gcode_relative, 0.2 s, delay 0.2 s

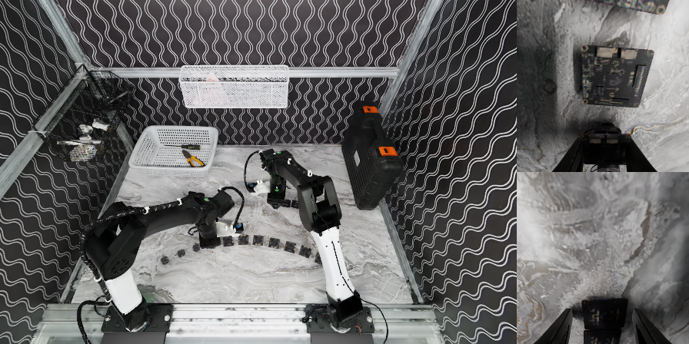R 423 -132 14, -2 -2 -100, 99 -13 -2, 56. L 238 109 29, 1 4 -100, -98 -21 -1, 37. Camera -125 -62 879, 63 0 -78, 0 -100 0

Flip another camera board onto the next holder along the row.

T1 G91 G1 X0.0 Y0.0 Z0.0 A0.0 B0.0 C0.0 S56.9
T2 G91 G1 X0.0 Y0.0 Z0.0 A0.0 B0.0 C0.0 S31.2
